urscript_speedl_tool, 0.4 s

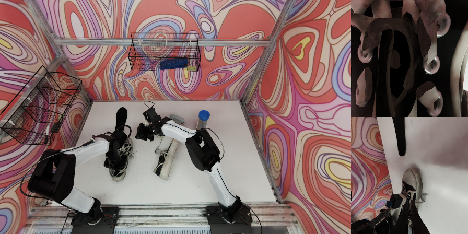R -215 776 486, -75 66 5, 66 75 -4, 3. L -301 846 332, -5 100 -9, 100 4 -5, 7. Camera 873, 0 78 63, 100 0 0

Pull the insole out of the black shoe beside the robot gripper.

speedl(in_tool([0.000, 0.000, 0.000, -0.01, -0.01, 0.00]), a=5) # right
rq_move(248) # right
speedl(in_tool([0.000, -0.001, 0.000, 0.01, 0.01, -0.01]), a=5) # left
rq_move(255) # left
